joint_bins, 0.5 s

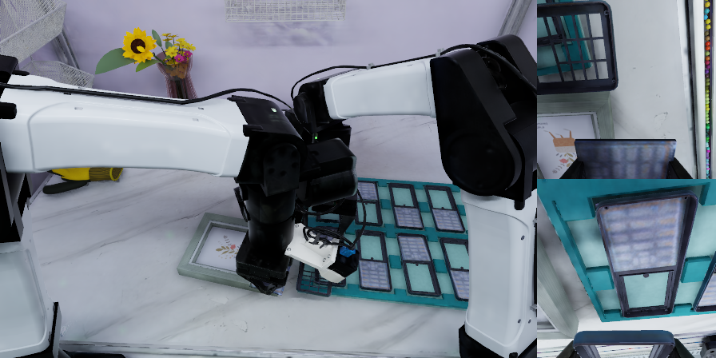R joints 35 113 86 -78 -13 44, 231 -99 74, -35 3 -94, -18 -98 3, 53. L joints -68 106 87 -71 -1 37, 129 -14 110, 0 1 -100, -97 25 0, 51. Camera -148 -32 558, 73 5 -68, 5 -100 -2

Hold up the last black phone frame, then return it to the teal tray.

143 137 142 128 125 145 107 128 128 128 128 128 128 128
